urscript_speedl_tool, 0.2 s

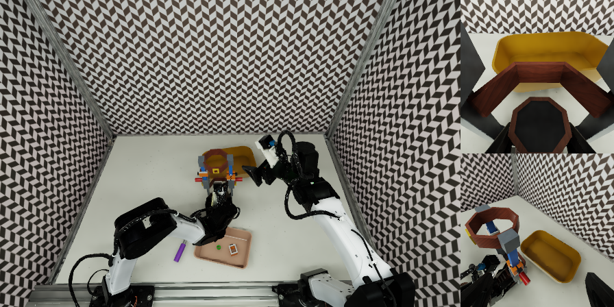R 76 589 460, -68 32 66, 67 -10 73, 93. L -50 833 467, 1 33 94, 100 -2 0, 52. Camera 892, -1 77 63, 100 1 0

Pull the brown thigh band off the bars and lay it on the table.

speedl(in_tool([0.086, -0.053, 0.058, 0.52, -0.13, -0.15]), a=5) # right
rq_move(0) # right
speedl(in_tool([0.000, 0.000, 0.000, 0.00, 0.00, 0.00]), a=5) # left
rq_move(226) # left
